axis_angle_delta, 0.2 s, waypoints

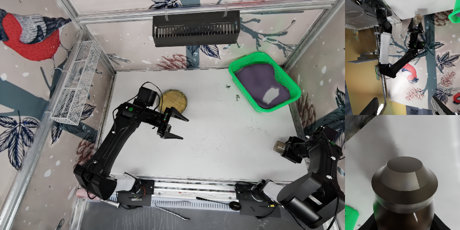R 200 -441 66, 20 6 -98, -88 46 -15, 58. L 214 46 318, -26 -93 -25, 96 -28 7, 72. Camera 5 10 925, 40 12 -91, 5 -99 -11

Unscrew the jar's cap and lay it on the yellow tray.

right position: 2.8 2.1 1.1; rotation: -0.04 -0.64 0.77 11.7; gripper: 4.2
left position: -0.6 -0.3 -0.6; rotation: 0.28 0.50 -0.82 1.8; gripper: 7.2
